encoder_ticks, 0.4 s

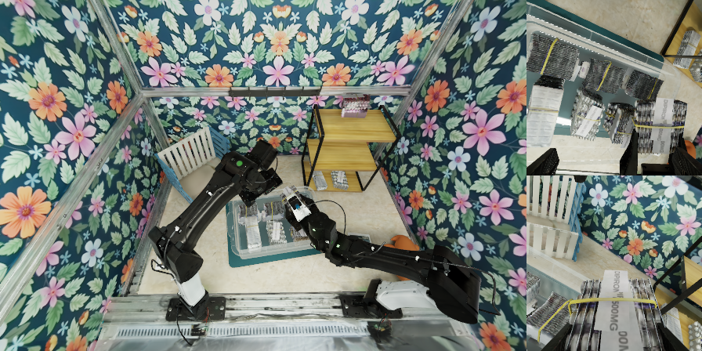R joints 53 74 35 26 32 -16, 305 -47 209, 92 34 -21, 40 -83 39, 64. L joints -40 99 114 -80 -1 -69, 304 65 279, 34 -24 -91, 43 -82 38, 91. Camera -120 73 885, 63 -1 -77, -1 -100 0
2656,2894,2446,2343,2410,1867,64,1597,3174,3350,1137,2032,1268,91

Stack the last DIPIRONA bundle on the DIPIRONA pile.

2728,2918,2482,2369,2469,1841,50,1584,3165,3321,1197,2027,1239,91
